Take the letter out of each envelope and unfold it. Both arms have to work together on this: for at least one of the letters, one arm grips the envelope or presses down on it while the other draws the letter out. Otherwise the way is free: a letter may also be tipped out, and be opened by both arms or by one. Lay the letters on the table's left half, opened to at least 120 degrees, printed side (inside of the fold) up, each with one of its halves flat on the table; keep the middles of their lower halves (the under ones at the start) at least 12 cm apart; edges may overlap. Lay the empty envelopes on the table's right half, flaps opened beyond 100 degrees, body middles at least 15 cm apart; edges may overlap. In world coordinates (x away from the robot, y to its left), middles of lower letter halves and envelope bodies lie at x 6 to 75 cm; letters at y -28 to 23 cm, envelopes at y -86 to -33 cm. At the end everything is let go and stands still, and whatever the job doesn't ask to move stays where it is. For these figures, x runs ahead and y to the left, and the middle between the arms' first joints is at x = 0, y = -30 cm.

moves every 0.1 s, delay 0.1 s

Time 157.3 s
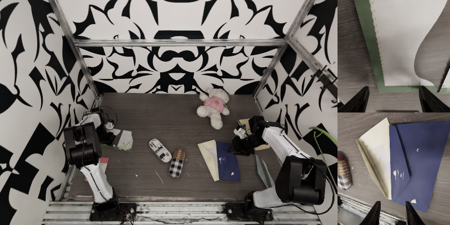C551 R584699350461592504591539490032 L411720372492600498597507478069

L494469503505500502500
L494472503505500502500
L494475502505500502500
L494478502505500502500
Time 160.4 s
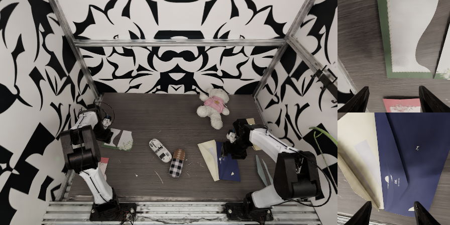C551 R580710348483599497598516491058 L410711372490599502597510479069

R505515508502504485500
R504512507503503489500
R502512505502502491500
R501511504502501493500
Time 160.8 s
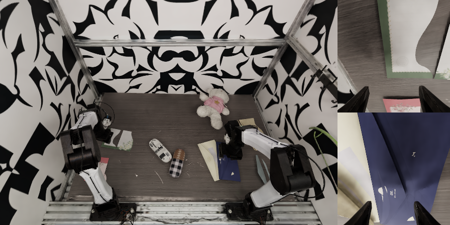C551 R581715349496600497599503488058 L410712372490599502597510479069

R500508504502501494500
R500508504502500496500
R500508503502500497500
R500509502
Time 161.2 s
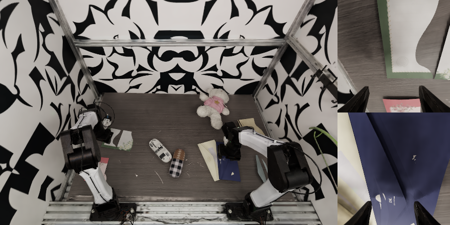C551 R581718350501600497599499488058 L409712372490599502597510479069

R500506502
R499503503
R499500503
R499500502
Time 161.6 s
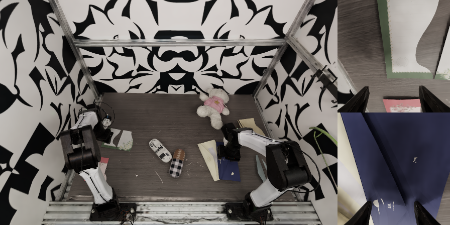C551 R581720350501600497599499487058 L409712373490599502597510479069

hold
hold
hold
hold
